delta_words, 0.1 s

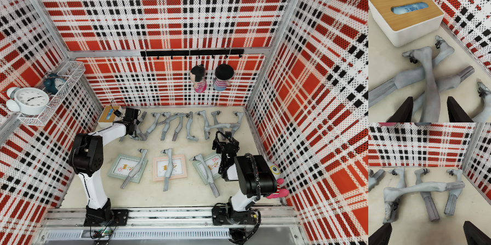R 225 772 510, 10 24 96, 99 -4 -10, 94. L -366 775 642, -38 65 66, 66 -30 69, 42. Camera 876, -1 77 64, 100 2 0

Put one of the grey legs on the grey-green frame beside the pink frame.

L left 1 away 2 tipaway 0 close 1
